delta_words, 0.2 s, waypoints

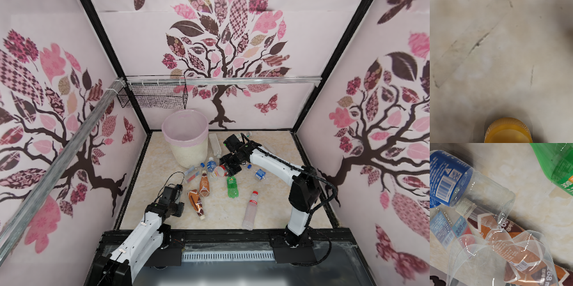R 45 734 427, -42 90 9, 50 32 -81, 58. L -210 881 280, 10 92 37, 97 0 -25, 41. Camera 897, -1 77 64, 100 1 0

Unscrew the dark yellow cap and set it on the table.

R right 0 close 10 L up 8 away 1 tipaway 0 open 1
